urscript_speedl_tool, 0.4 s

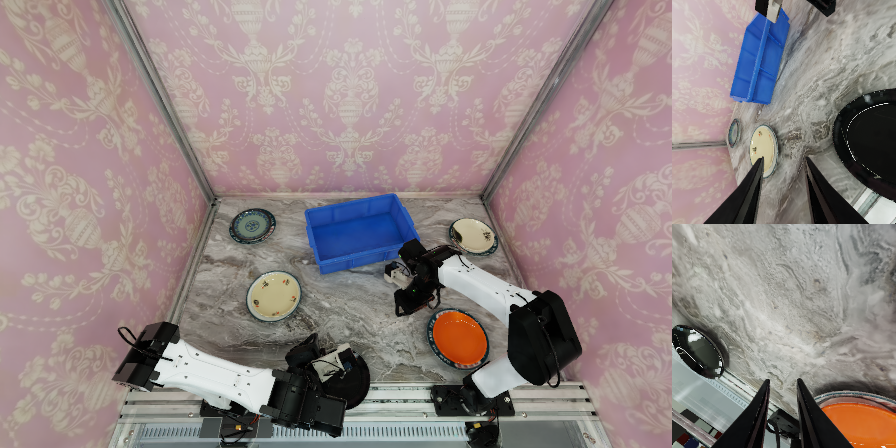R 189 812 328, -26 96 -13, 82 29 49, 29. L -49 739 214, 21 54 81, 41 71 -58, 42. Camera 893, 0 78 63, 100 0 0

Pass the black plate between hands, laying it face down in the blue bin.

speedl(in_tool([-0.035, -0.095, 0.057, 0.34, -0.01, 0.02]), a=5) # right
rq_move(162) # right
speedl(in_tool([0.000, 0.000, 0.000, 0.00, 0.00, 0.00]), a=5) # left
rq_move(141) # left
